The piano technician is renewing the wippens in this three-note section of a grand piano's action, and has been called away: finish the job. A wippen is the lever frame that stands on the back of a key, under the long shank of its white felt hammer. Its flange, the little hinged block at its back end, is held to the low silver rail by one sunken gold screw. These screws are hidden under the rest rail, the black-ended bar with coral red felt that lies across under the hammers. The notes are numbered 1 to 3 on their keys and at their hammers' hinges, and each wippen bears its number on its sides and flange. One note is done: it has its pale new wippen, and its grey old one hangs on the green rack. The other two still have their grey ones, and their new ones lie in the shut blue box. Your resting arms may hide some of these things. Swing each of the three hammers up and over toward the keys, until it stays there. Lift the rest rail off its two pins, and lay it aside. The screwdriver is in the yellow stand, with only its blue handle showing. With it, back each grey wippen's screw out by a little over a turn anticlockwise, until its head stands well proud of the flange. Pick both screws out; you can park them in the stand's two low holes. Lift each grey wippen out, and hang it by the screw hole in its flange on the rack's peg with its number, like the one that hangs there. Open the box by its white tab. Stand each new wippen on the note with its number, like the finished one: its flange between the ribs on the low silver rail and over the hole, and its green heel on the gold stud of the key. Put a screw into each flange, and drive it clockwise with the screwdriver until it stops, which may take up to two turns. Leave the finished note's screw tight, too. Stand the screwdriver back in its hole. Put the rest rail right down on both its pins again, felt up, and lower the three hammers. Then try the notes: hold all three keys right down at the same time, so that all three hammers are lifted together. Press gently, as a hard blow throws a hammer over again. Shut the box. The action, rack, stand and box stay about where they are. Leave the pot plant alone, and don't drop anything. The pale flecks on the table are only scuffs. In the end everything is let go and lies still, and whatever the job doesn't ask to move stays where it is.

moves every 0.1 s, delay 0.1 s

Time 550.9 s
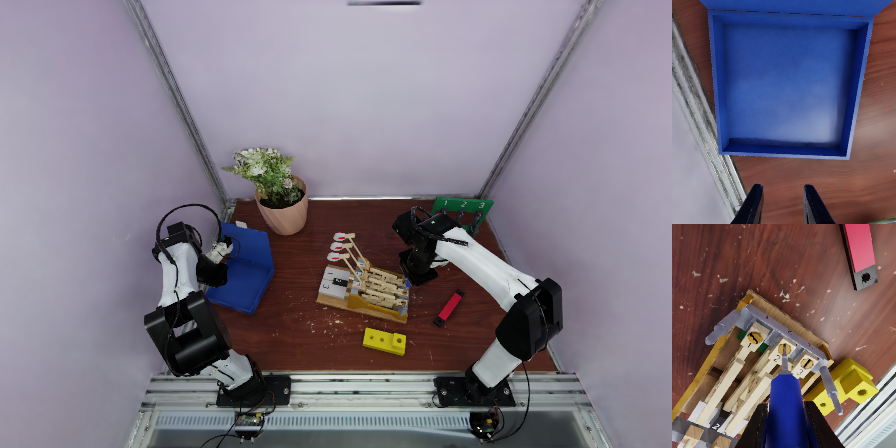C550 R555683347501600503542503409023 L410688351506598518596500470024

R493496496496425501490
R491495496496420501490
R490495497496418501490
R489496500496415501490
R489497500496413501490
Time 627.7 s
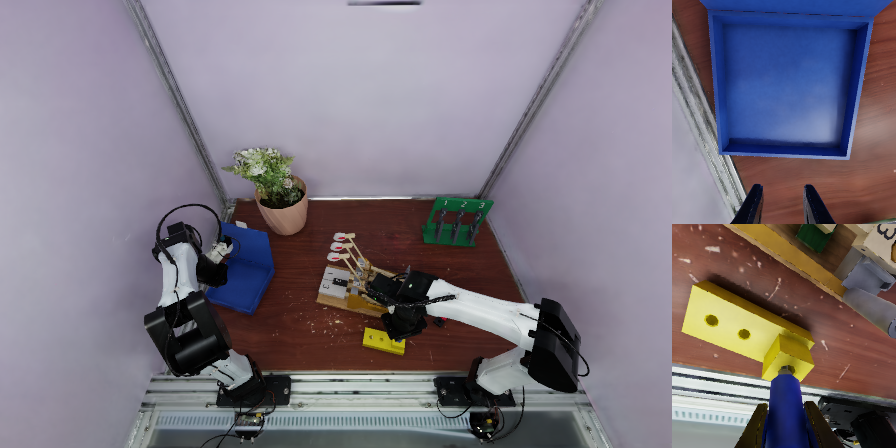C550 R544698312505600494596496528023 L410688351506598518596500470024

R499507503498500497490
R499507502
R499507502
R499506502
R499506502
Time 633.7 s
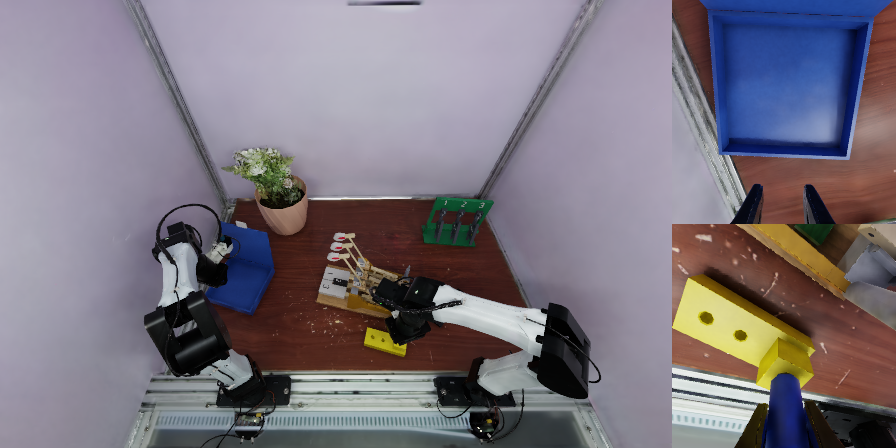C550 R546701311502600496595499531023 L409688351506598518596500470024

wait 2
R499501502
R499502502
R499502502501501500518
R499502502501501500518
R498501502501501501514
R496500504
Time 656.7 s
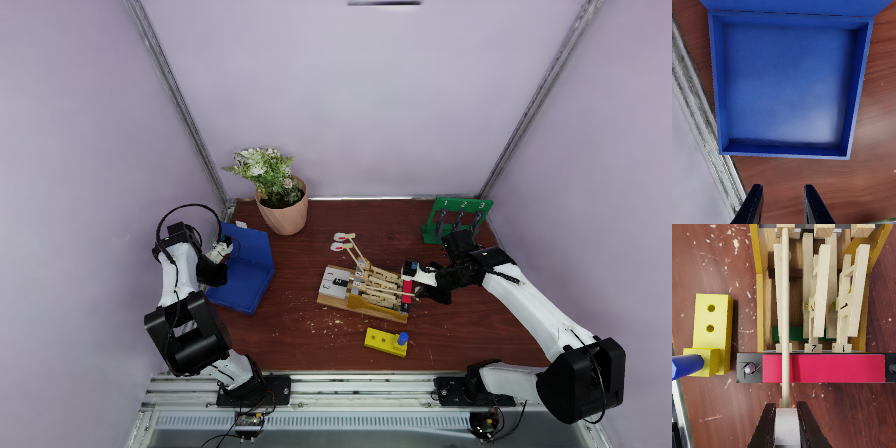C550 R558684338451587510523502597012 L409688351506598518596500470024

R501499500500501500517
R501500500500501500517
R497498500500501502510
R489494499500500507500
R488494498499499508500
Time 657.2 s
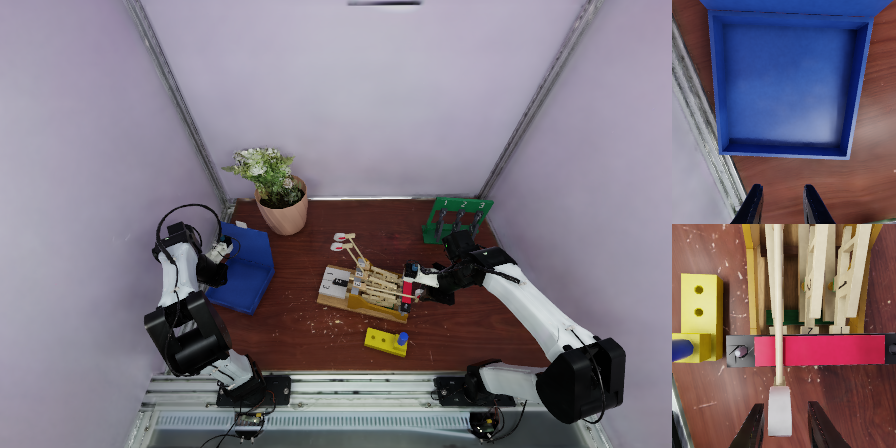C550 R562686338459591511524499597028 L409688351506598518596500470024

R488494499500500508500
R498480492497500507500
R508468484494500505500
R497452495498500505500
R481443507503498506500
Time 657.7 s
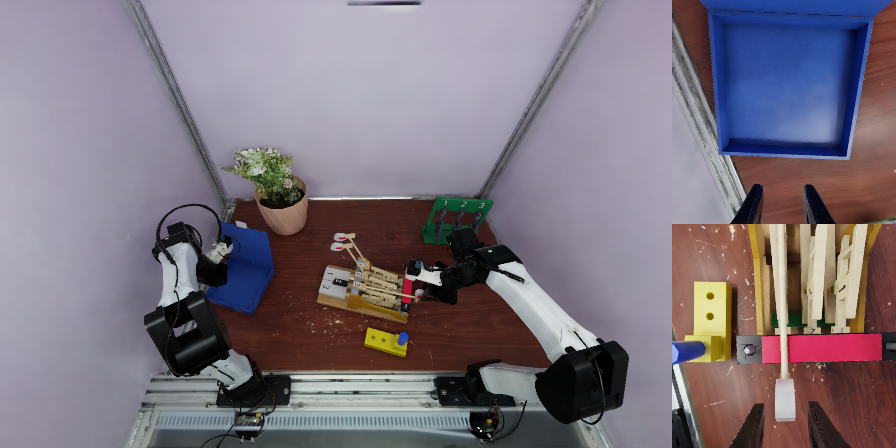C550 R562681337455589510526502597028 L409688351506598518596500470024

R459442516504497507500
R446447521501499508500
R440451522497501509500
R440452522495503509500
R441451524495503510500
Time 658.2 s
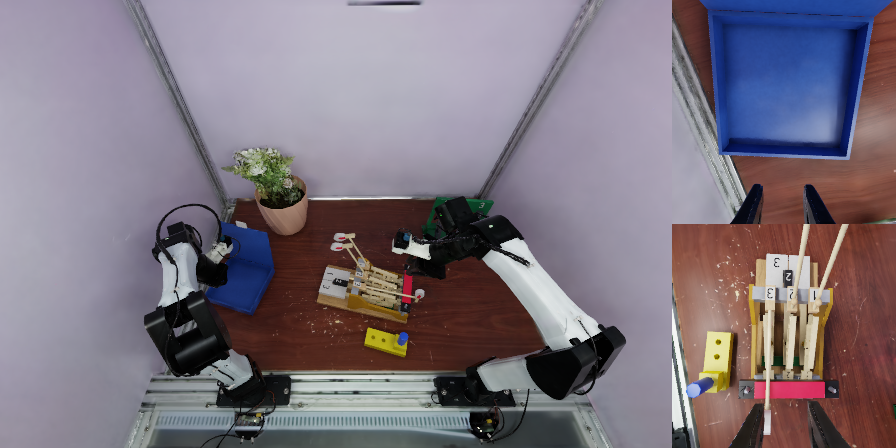C550 R545658346447584515521496598028 L409688351506598518596500470024

R442451525496503511500
R443465525498503511500
R444478523500502511500
R445499519500502509500
R443508521502502509500
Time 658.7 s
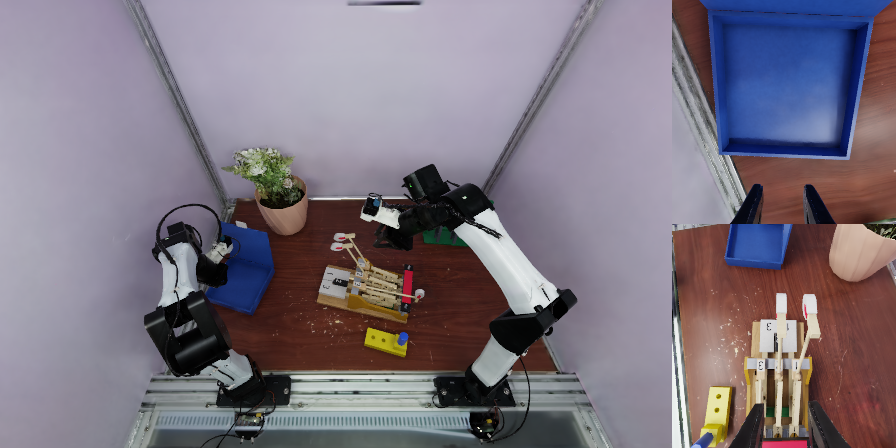C550 R523643356438576516522497597028 L409688351506598518596500470024

R445519516500502507500
R448528513497502504500
R464523511497502502500
R478514511499503502500
R490505510501503502500
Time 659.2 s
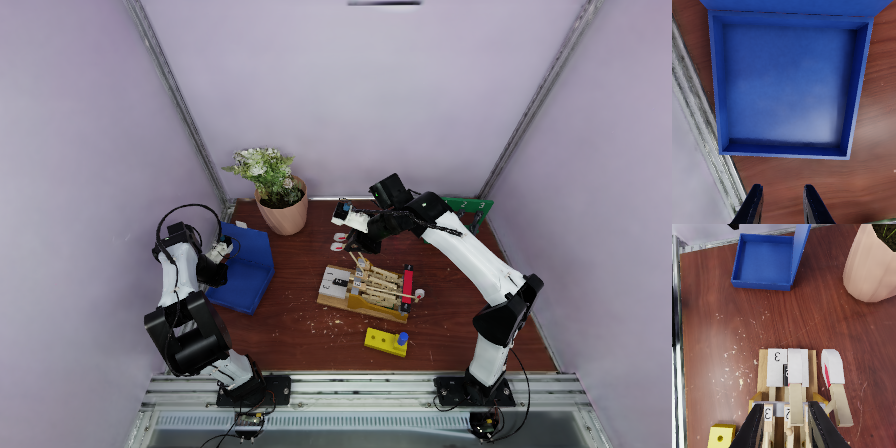C550 R506650358434574513521502598028 L409688351506598518596500470024

R494500508502502502500
R495498507502502502500
R495499506
R496500505
R497501503
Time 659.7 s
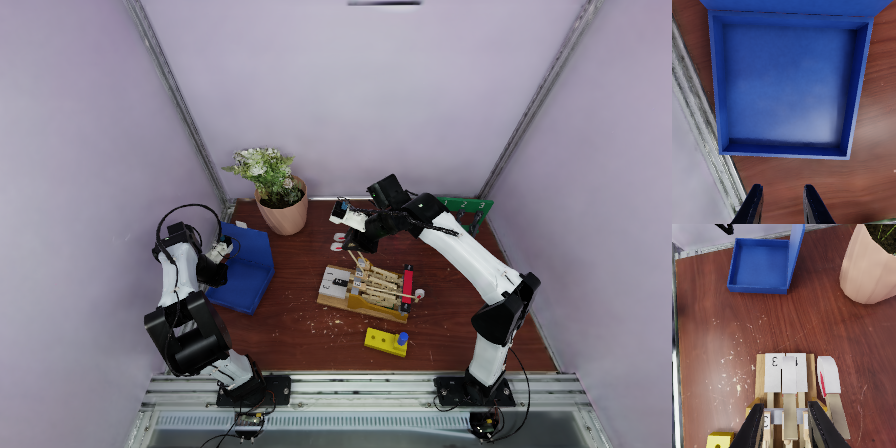C550 R505650359433573515523502597028 L409688351506598518596500470024

R498502501
R499502500
R499502499
R499502499
hold
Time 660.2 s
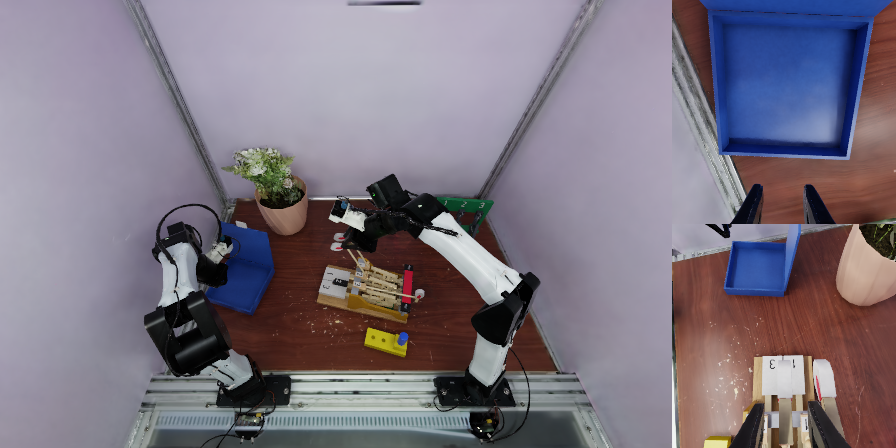C550 R504650360433572516524501597028 L409688351506598518596500470024

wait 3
R494505503501499500500
R489508507502499501500
R483517507501499500500
R480525505499499499500
R485519503
R491510503
R497500503
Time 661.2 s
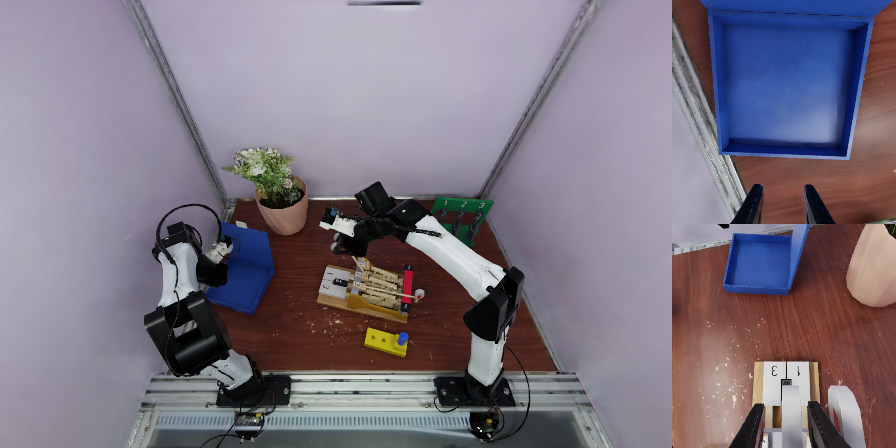C550 R498658361434574513522503598028 L409688351506598518596500470024

R500495503
R500496502
R501497502
R501497501501501501495
R501497501501501501495
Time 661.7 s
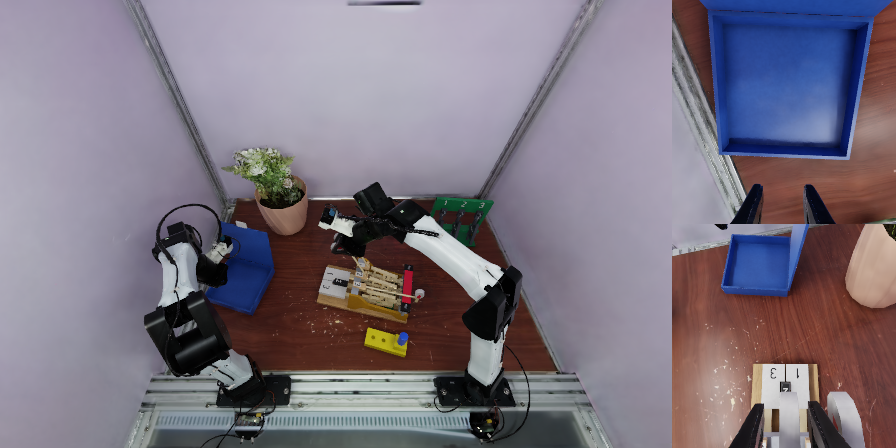C550 R498658361433573514522502597027 L409688351506598518596500470024

R501497500501501500494
R501495500501500501494
R501495500501500501494
R501495499501500501494
R501495499501500501494
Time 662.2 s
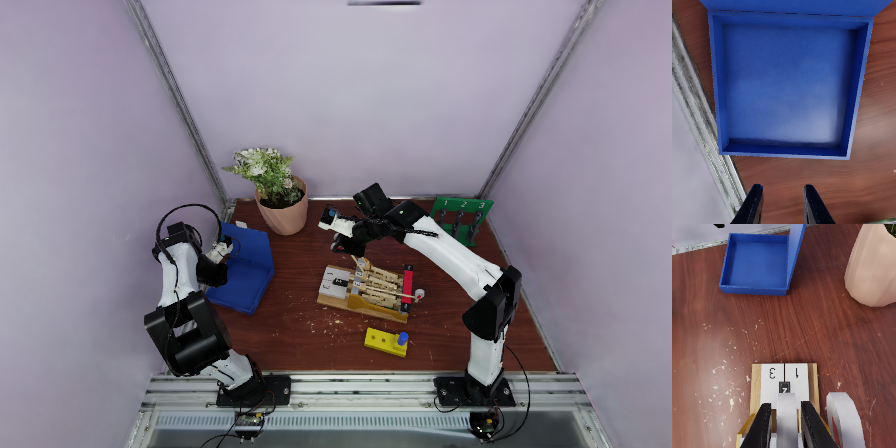C550 R498659362434574514523502597017 L409688351506598518596500470024

R501495499501500501494
R501496499501500501495
R501496499501500501495
R501496499501500501495
R501496499500500500495
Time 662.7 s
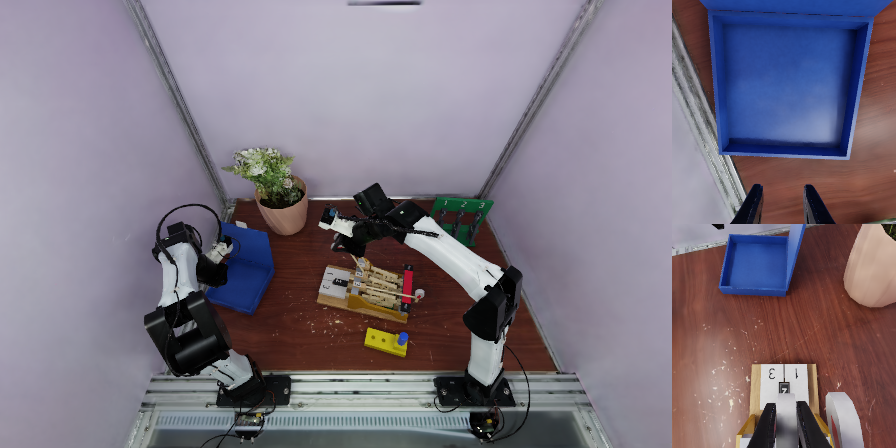C550 R498659362433573515523502597012 L409688351506598518596500470024

R528490489497499496507
R555484479493499492500
R574480472493499491500
R585483471494499491500
R582497474495498492500
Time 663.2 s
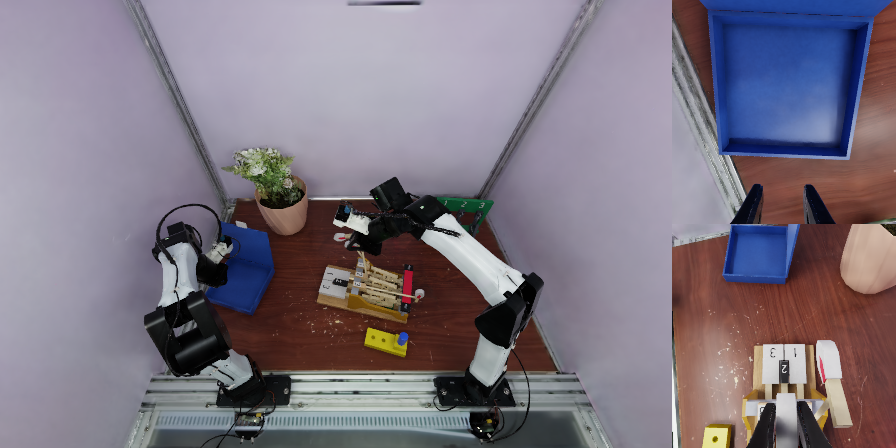C550 R511653358436576514524502597012 L409688351506598518596500470024

R577506477496498493500
R573519481498499493500
R572527485500499492500
R567540489501499491500
R562548493501499490500
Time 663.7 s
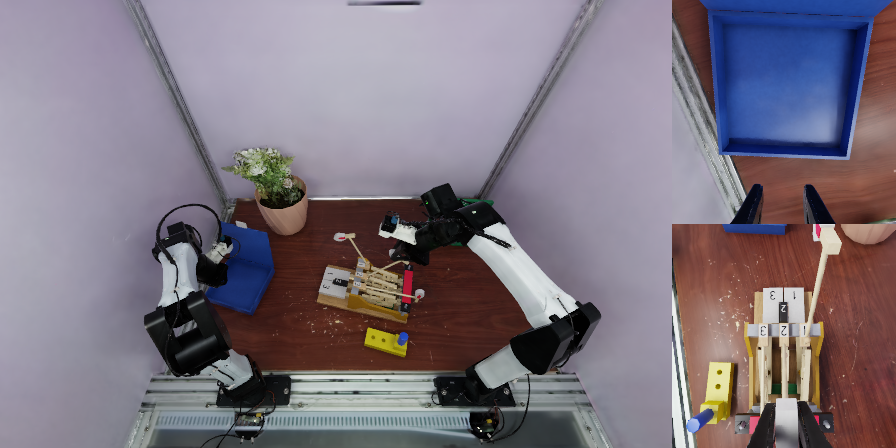C550 R540657351441580513523502597012 L409688351506598518596500470024

R552555496502499490500
R545559499502499489500
R536560497499499488500
R529560494496498488500
R520545496496498490500
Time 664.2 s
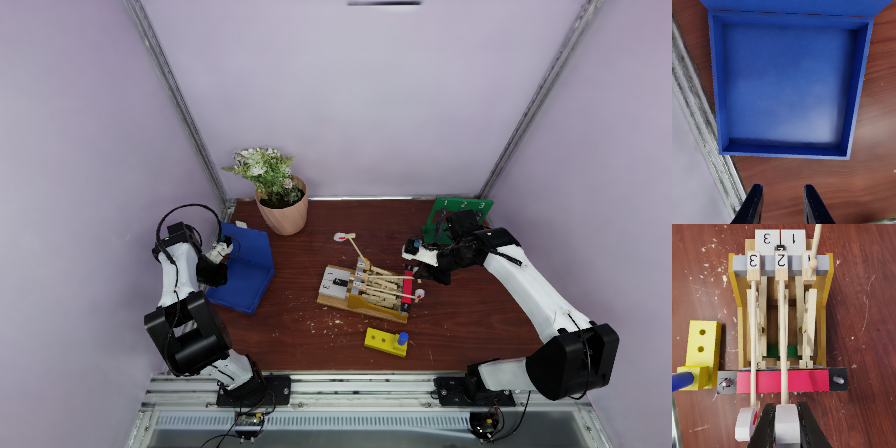C550 R557675347446583514525500597012 L409688351506598518596500470024

R513530498496498492500
R508517499497498494500
R507513499497498495500
R507513499497498495500
R507513499497498495500
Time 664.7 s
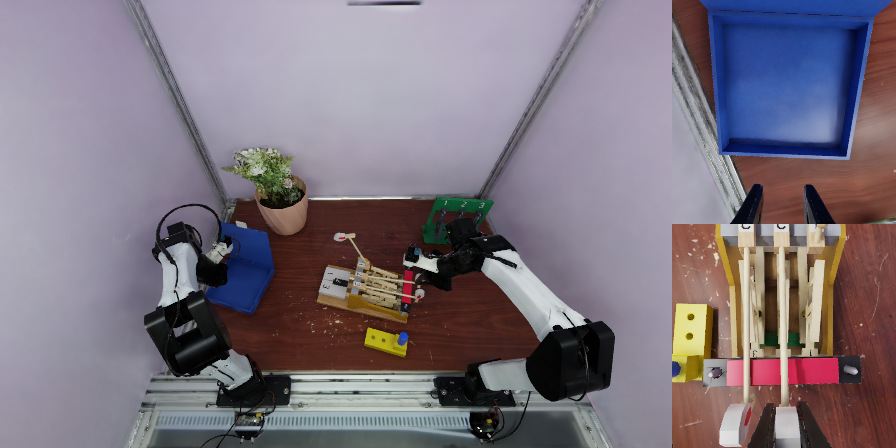C550 R559681347449585513524500597012 L409688351506598518596500470024

R507513499497498495500
R506512499497499496500
R505509499498499496500
R504505500499499497500
R503502500
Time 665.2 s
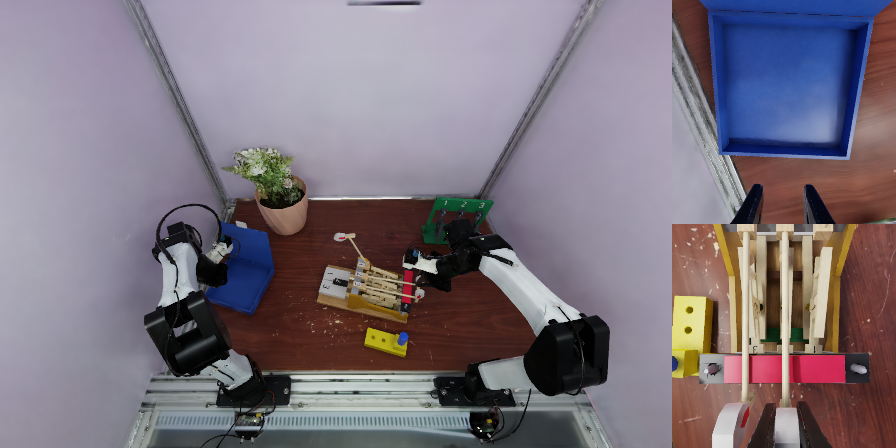C550 R560684347451586510523502597012 L409688351506598518596500470024

R503501500
R503500500
R502500500
R502500500
R502500501
R502499501
R502499501
R502499501
R502499501
R502499501
R502499501501501499517
R502499501501501499517
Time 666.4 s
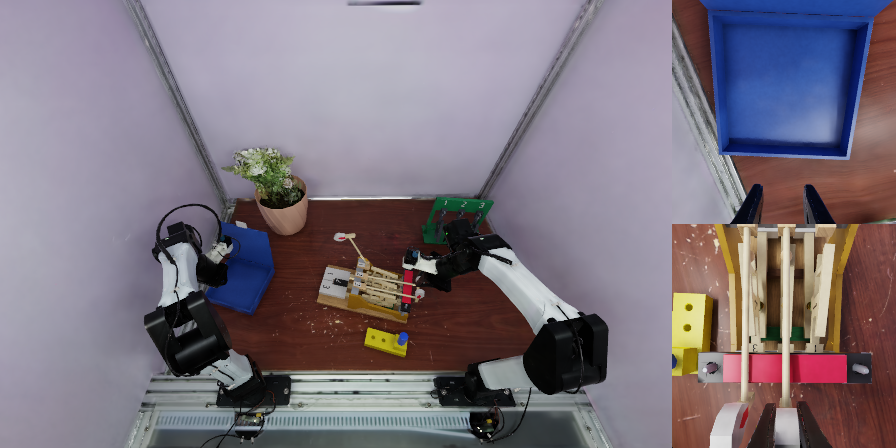C550 R561685347453588509522501598015 L409688351506598518596500470024

R497497500500501502510
R487493498498500508500
R485492497498500509500
R486492497498500509500
R495479490495500509500
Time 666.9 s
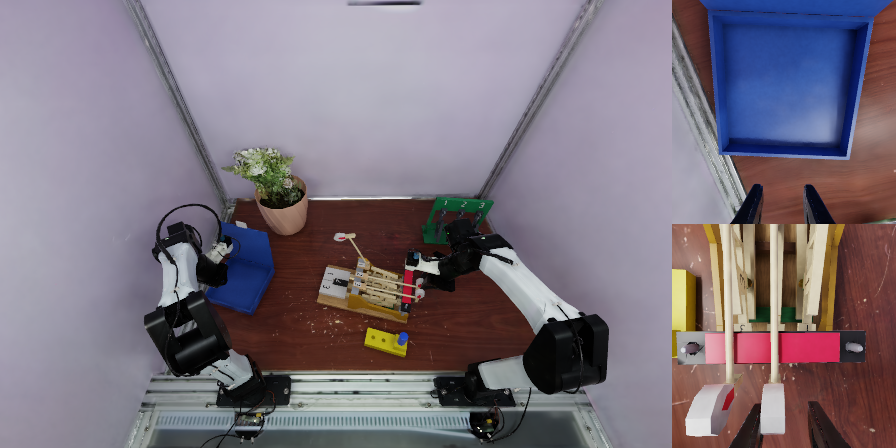C550 R565686347459591511523498597028 L409688351506598518596500470024

R505466483493500508500
R493452493496499508500
R478448502499498507500
R455448511500498509500
R442452515498499510500
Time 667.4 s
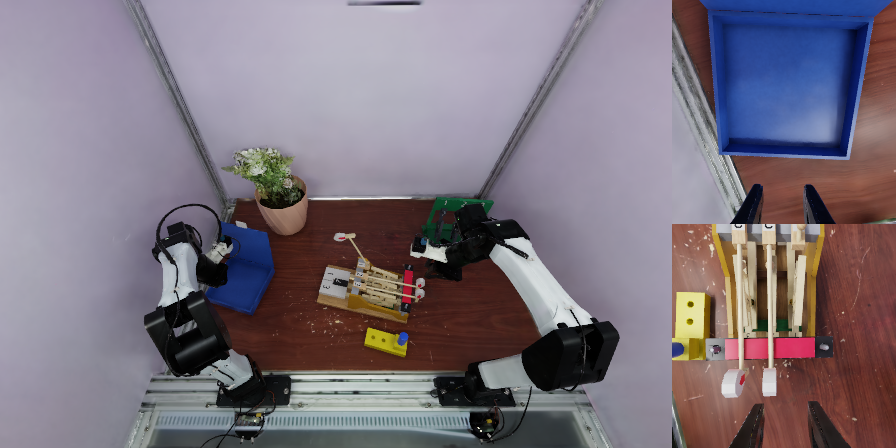C550 R562670350454588514523497597028 L409688351506598518596500470024

R438455516495501511500
R438455516493502511500
R440455518494502512500
R441455520495502512500
R443468521497502512500
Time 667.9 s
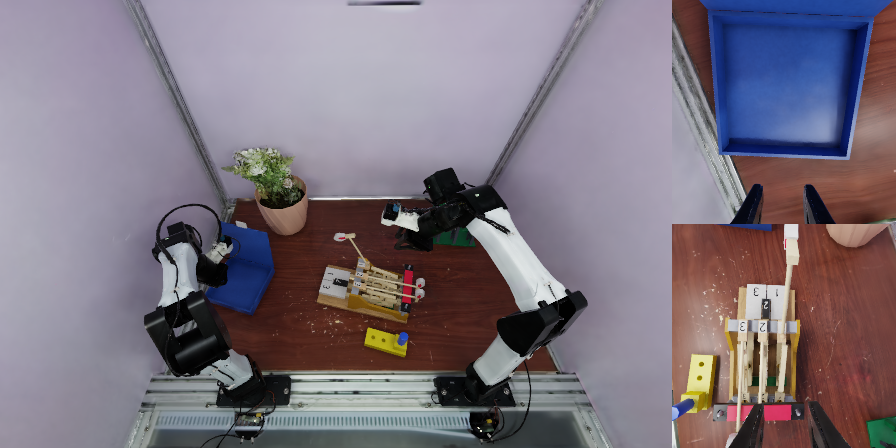C550 R538648361444581516521495598028 L409688351506598518596500470024

R443481522499502511500
R444502516498501510500
R442512518500501510500
R445522513498501508500
R448529509495501505500
